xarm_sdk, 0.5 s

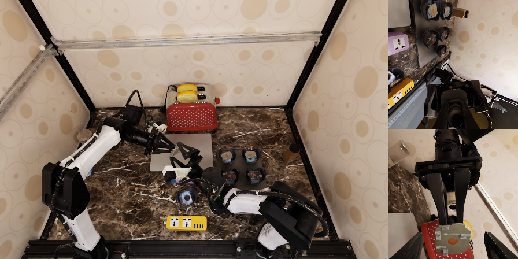R 296 -1 242, 76 63 13, 23 -45 86, 75. L 317 20 244, -22 -92 -33, 18 -38 91, 15. Camera -110 -72 903, 61 0 -79, -4 -100 -3
right.set_servo_cartesian([296.1, -1.0, 241.8, 81.6, -29.5, 133.9])
right.set_gripper_position(691)
left.set_servo_cartesian([316.7, 19.8, 244.3, 110.2, 14.3, -8.3])
left.set_gripper_position(136)

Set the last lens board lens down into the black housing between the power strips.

right.set_gripper_position(684)
left.set_servo_cartesian([317.9, 19.4, 242.0, 110.3, 14.6, -8.2])
left.set_gripper_position(0)
